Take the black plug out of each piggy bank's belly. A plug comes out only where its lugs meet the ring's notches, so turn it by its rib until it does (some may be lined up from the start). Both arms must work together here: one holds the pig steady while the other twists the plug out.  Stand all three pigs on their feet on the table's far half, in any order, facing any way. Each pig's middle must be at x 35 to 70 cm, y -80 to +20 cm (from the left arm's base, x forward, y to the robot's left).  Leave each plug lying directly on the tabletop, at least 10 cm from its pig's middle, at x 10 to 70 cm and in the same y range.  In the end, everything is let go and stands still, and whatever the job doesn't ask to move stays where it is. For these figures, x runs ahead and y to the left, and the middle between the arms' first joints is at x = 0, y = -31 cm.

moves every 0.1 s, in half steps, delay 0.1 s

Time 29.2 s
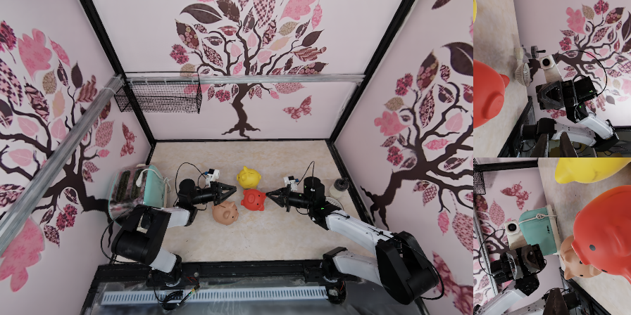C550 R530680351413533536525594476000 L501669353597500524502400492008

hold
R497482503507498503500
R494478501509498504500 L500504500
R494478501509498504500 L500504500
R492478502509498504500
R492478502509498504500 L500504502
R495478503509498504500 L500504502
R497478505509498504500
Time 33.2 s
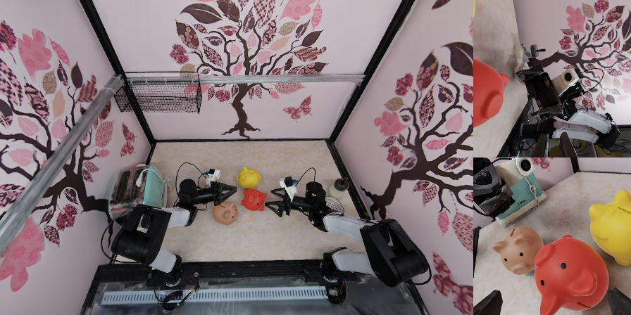C550 R533687352412525539546533582089 L501669353597500524502400491008

R512538489544486479500
R514542489542486480500
R514540489542488478500
R513536487542488480500
R511536485544486479500
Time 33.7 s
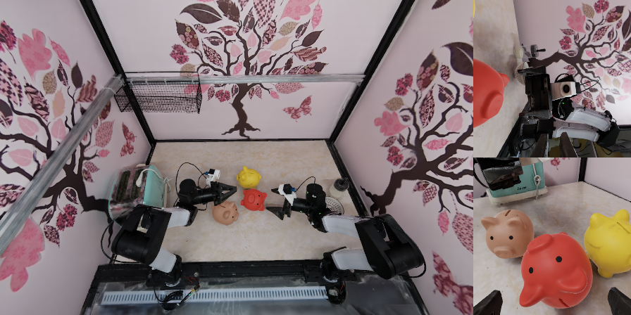C550 R534689352411523539540500592089 L501669353597500524502400491008

R511538487542486480500
R511536487542486480500
R509532487542486480500
R509530486527490485500
R509528486512494489500
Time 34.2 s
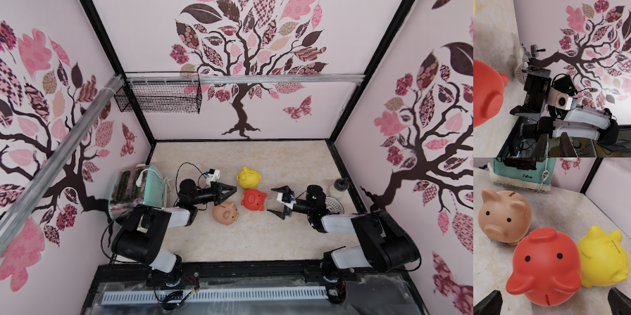C550 R534690352410520538529463588089 L501669353597500524502400491008

R509528486499498494500
R509530486493500496500
R509530486489502496500
R509530486487502497500
R507526488487502499500
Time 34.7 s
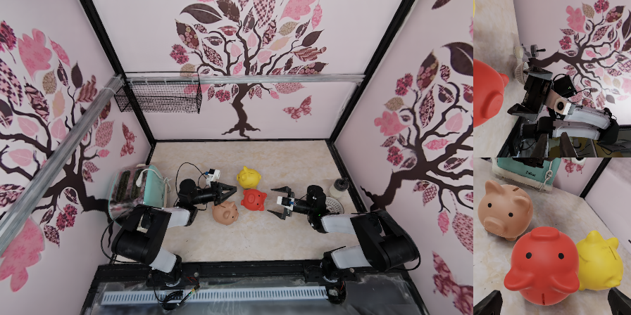C550 R534691351410520538527459587089 L501669353597500524502400491008

R504518493489502498500
R503512495492502500500
R501506496
R501504498
hold
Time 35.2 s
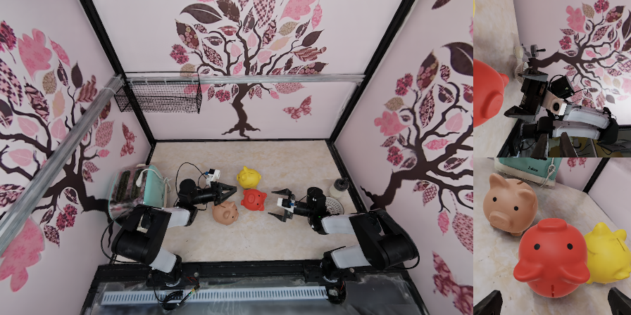C550 R535694350410522537527462588089 L501669353597500524502400491008

hold
hold
R482506512501504496500
R468510520500506492500
R459510528502508489500
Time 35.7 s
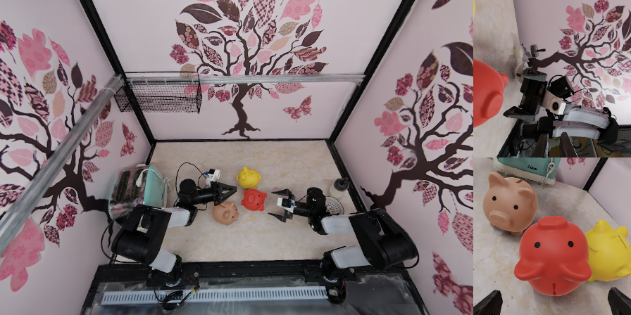C550 R534696349411525537527465590089 L501669353597500524502400491008

R471496532506508492500
R477492534507508496500
R478496528506508499500
R475498524506504499500
R475490524508504500500
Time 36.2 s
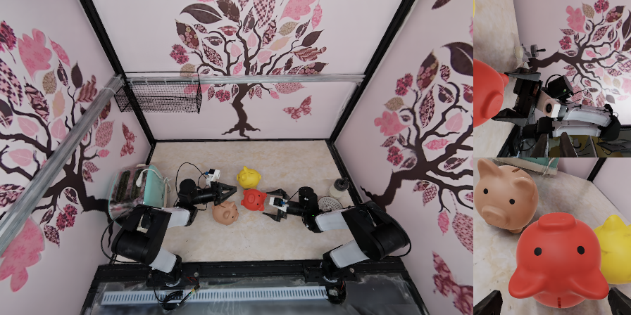C550 R529699352413530538527466590089 L501669353597500524502400491008

R476484528511504502500
R475482526511502504500
R475484524511502504500
R477482524511502504500
R480480521513502503500
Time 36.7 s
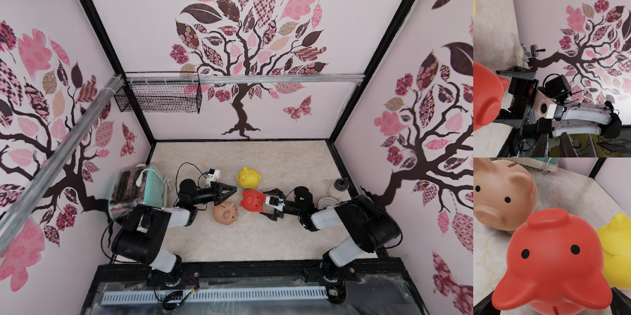C550 R526701353413531538528466590089 L501669353597500524502400491008

R486478520513502503500
R490478517511502504500
R490478517511502504500
R489480515511502502500
R489480515511502502500
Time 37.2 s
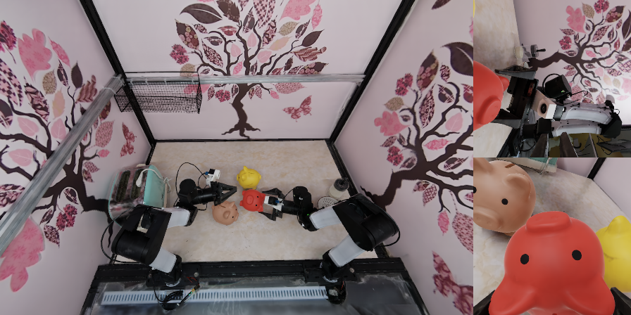C550 R525700354413530539528465589089 L501669353597500524502400491008

R491482513509500502500
R496488509507500503500
R499494504
hold
hold
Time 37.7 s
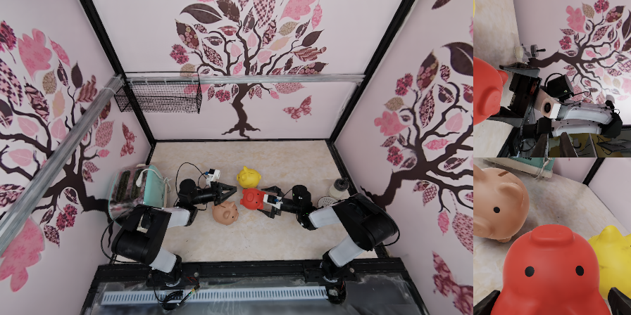C550 R524698356413527541529461588089 L501669353597500524502400491008

hold
hold
R498504500494498501500
R495504503489496505500
R495502503489496505500
R496500499491496504500
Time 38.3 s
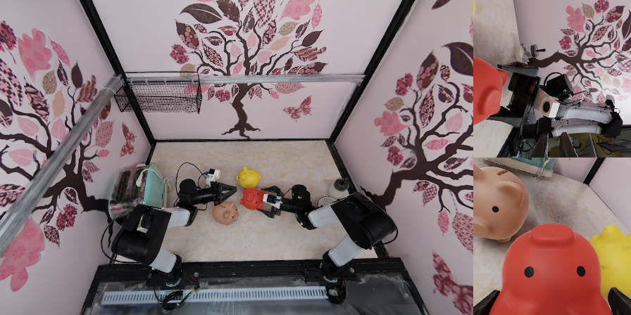C550 R523698357412527540529463589089 L501669353597500524502400491008

R499498496492498502500
R501500496494498501500
R501500496494498501500
R501500496
hold
hold
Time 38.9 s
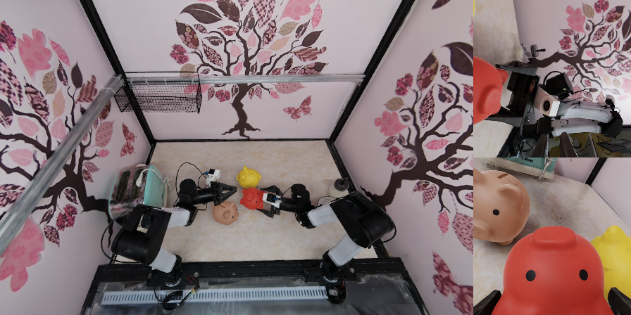C550 R523698356412527538528465589089 L501669353597500524502400491008

hold
hold
R500496500
R500496500
R500496502
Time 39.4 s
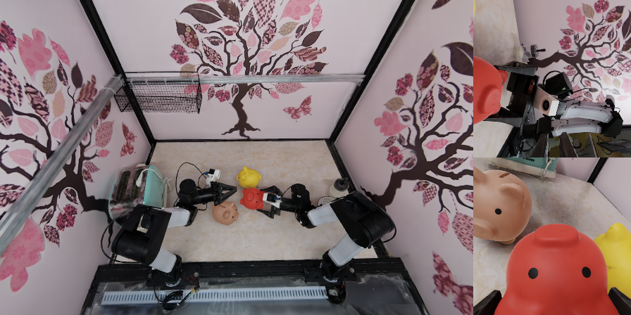C550 R523699356412528537528467590089 L501669353597500524502400491008

R500496502502500501460
R498496500502500501460
R498496500502500500460
R498496500502500500460
R498496500502500500460
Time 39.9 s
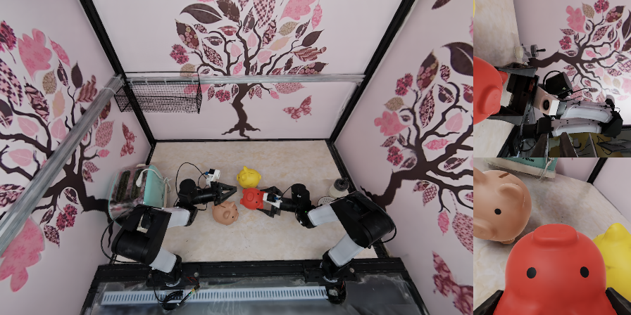C550 R523699356412528538528467590083 L501669353597500524502400491008

R498496500
R498496500
R498496500
hold
hold
hold
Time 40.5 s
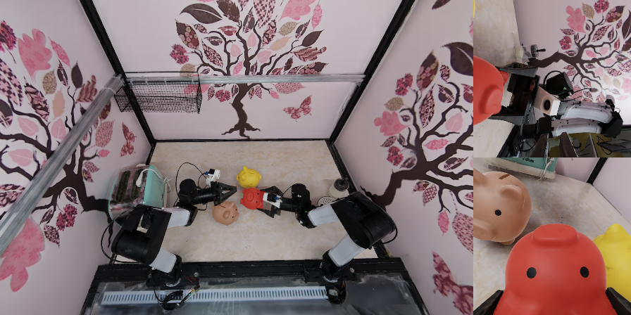C550 R523698356412528538528467590083 L501669353597500524502400491008

hold
R500488502
R500474502
R500476502
R500486500
R500506498
R501512496
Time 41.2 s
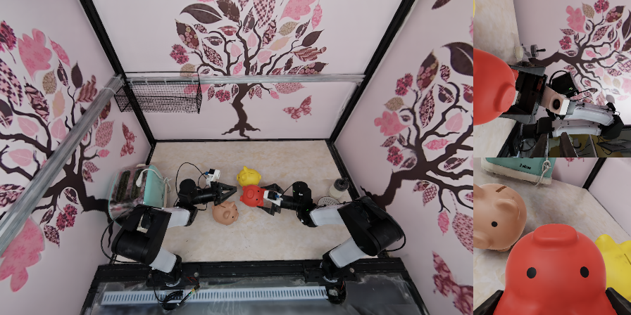C550 R523694357412526539529465589083 L501669353597500524502400491008

R501508498
R502508500
R500506498
R500504498
R500504498
R500504500
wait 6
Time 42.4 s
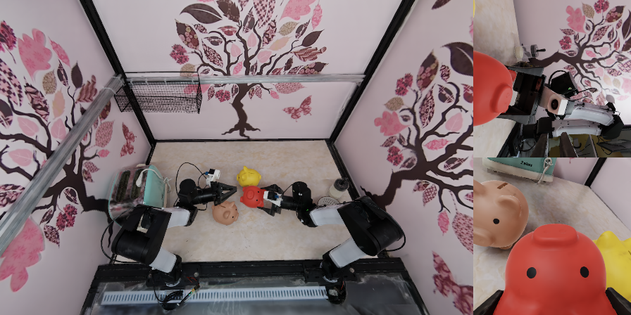C550 R523695356412528538528466590083 L501669353597500524502400491008

hold
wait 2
R500480500 L498500499492502502500
R502460500 L498498499484504502500
R501442494509496504490 L497496497478504503500
R502430489519492510490 L499488496476506502500
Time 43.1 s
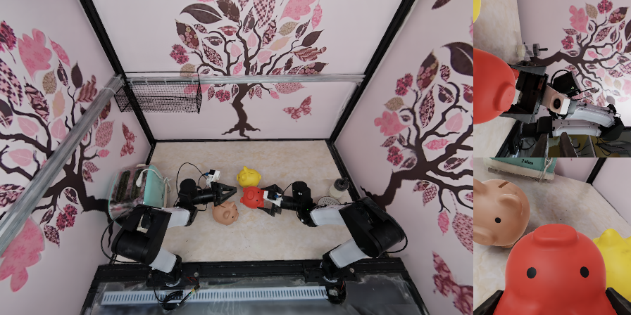C550 R523693356412528538528467590083 L501671353597502523503400496008

R502438483528486514490 L497480497476506502500
R503446477532480515490 L498480499474506502500
R508444473543478516490 L497482497470506503500
R509440469550476519490 L499484494470506503500
R510436465556474520490 L499486494470506503500
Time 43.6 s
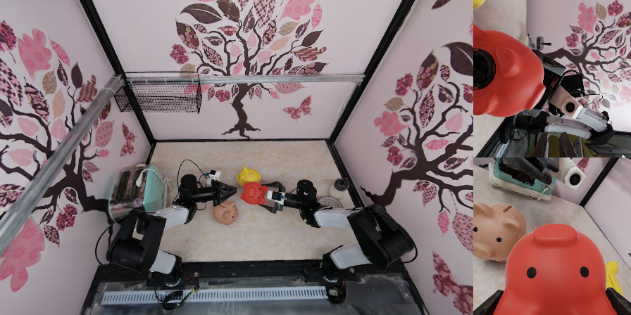C550 R524684354408516535525455586083 L501670352598507519505401510008

R510432463560474519490 L501486494468506504500
R511436460559474517490 L503484493468506504500
R513444460557476513490 L504482493470506503500
R511460467544480510490 L504484491478506501500
R511466469539484507490 L508486490480506501500
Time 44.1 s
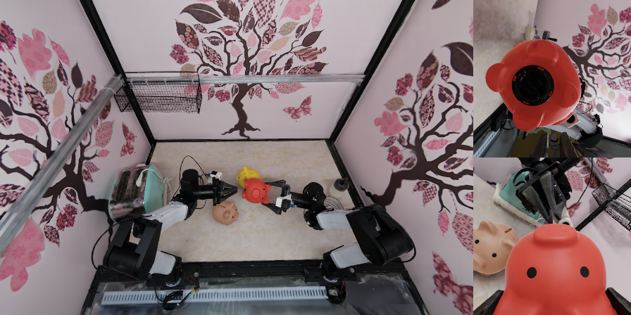C550 R526673349403497525520431570083 L502669352598512516508404526008

R510474471534486506490 L510484489482506500500
R512478474532488505490 L510480491484506500500
R511482477526490504490 L510478491485506499500
R509486479526492504490 L514480489486506501500
R509486479526492504490 L516480488484506502500
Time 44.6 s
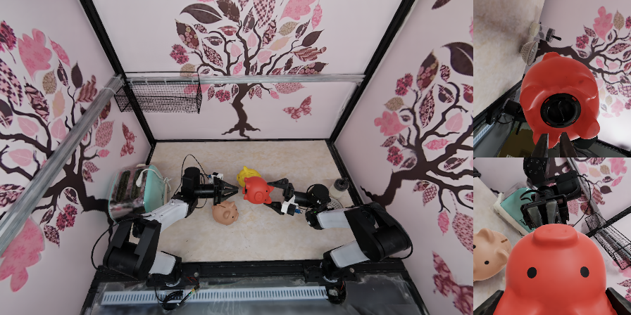C550 R527666345402488514518418555083 L503670352598515513510407536008

R510490481527492502490 L518480490484506502500
R510490483525494502490 L515480492484506502500
R509494487517496502490 L509484496488504501500
R506500492508498500490 L505486497492502500500
R507502494 L503490495494502499500
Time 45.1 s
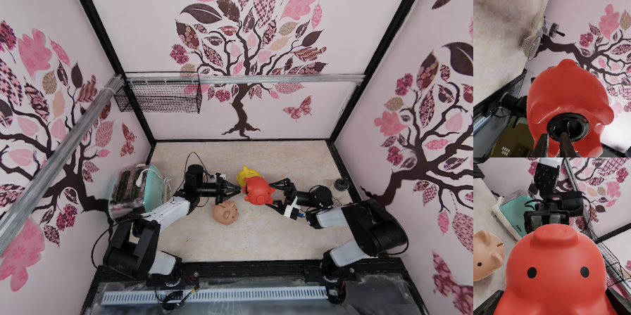C550 R527664342401485508517412544083 L505669351598517510512410541008

R505502497 L503490495
R506502499 L503488495
R504502499 L503488497
L501488498
L501490498
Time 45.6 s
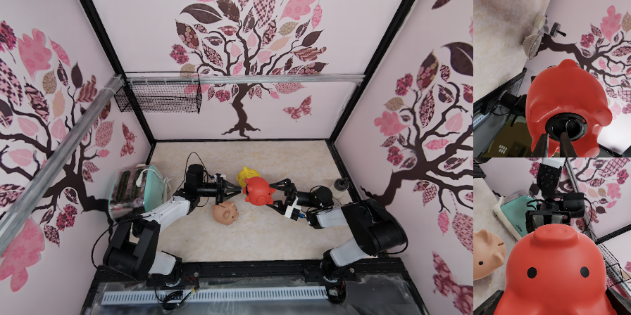C550 R528665342401485508517412544083 L505668351598518509512411544008

L501492496
L499494496
L500494498
hold
hold
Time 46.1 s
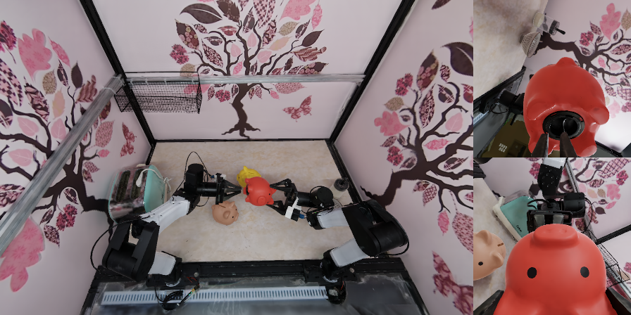C550 R528664342401485508517411543083 L505667350598517509512411544008

hold
hold
hold
hold
hold
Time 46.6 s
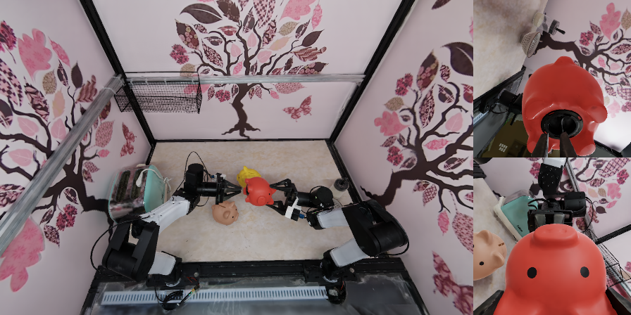C550 R528665342401485508517412544083 L505667350598517508512411543008

L508498500498500500500
L514496499496498499500
L518494498492498500500
L518496500492496500500
L517494504492494500500
L518494506494494499500
L514494507496494501500
